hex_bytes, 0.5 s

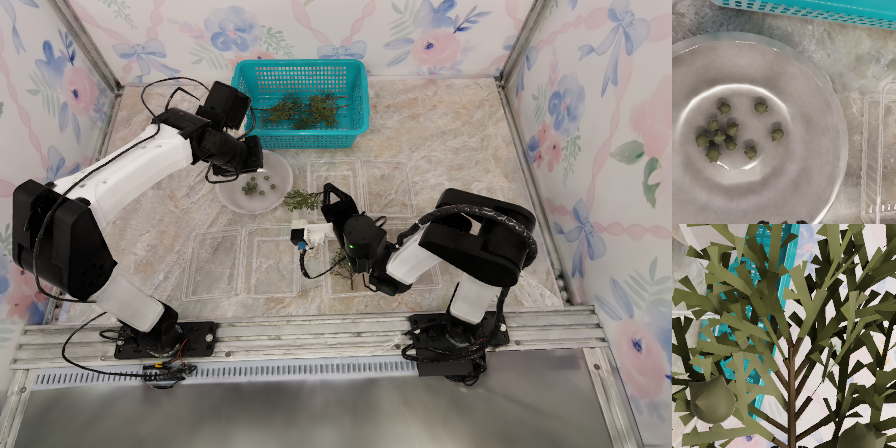R -12 702 447, -37 8 93, -23 -97 0, 7. L -182 691 507, 19 89 41, 97 -23 5, 13. Camera 838, 0 89 46, 100 0 0

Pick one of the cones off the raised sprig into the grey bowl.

800800800800800800FFF82A6BFA9382F80B90BFFF
